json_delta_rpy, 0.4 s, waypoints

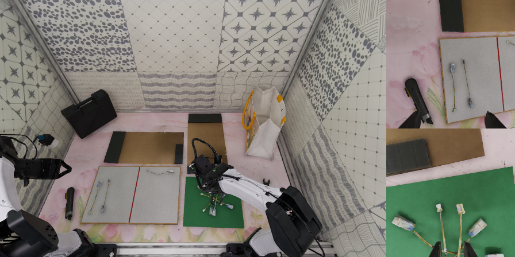R 240 -176 79, 34 -14 -93, -20 -98 7, 23. L 236 400 229, 42 -25 -87, -11 -97 22, 63. Camera -116 -79 896, 63 0 -77, 0 -100 0

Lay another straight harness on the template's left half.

{"right": {"position": {"x": -4.6, "y": -11.7, "z": -31.5}, "rotation": {"roll": -4.8, "pitch": 5.5, "yaw": -3.6}}, "left": {"position": {"x": 0.1, "y": -0.1, "z": 0.0}, "rotation": {"roll": 0.0, "pitch": -0.1, "yaw": -0.1}}}
